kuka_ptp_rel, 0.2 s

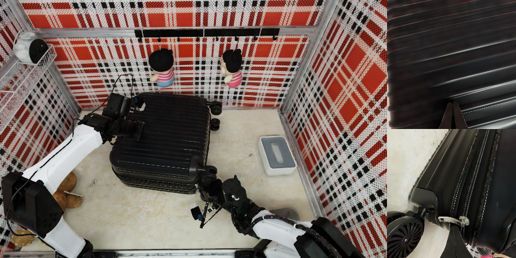R joints 36 65 10 30 -6 -96, 246 -98 105, 66 62 -42, 28 32 91, 0. L joints -21 95 87 -44 0 0, 417 141 231, 57 -22 -79, -37 -93 -1, 0. Camera -122 -67 885, 64 0 -77, -1 -100 -1

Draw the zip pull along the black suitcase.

R: PTP_REL {A1 4.78, A2 0.69, A3 -0.03, A4 0.84, A5 7.58, A6 3.63}
